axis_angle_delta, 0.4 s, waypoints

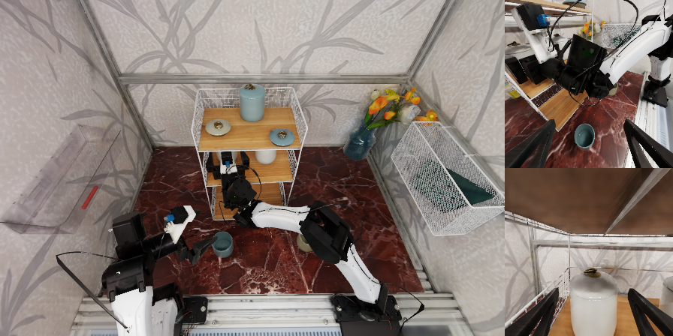R 422 146 315, 94 15 29, 16 -99 1, 94. L 163 194 284, 56 -78 -28, -82 -58 -1, 94. Camera -118 66 880, 63 -1 -77, -1 -100 1

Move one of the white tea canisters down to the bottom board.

right position: 0.7 0.0 -0.1; rotation: -0.04 -0.88 -0.48 0.8; gripper: 9.5
left position: 0.0 0.0 0.0; rotation: -0.86 0.37 0.35 0.5; gripper: 9.5
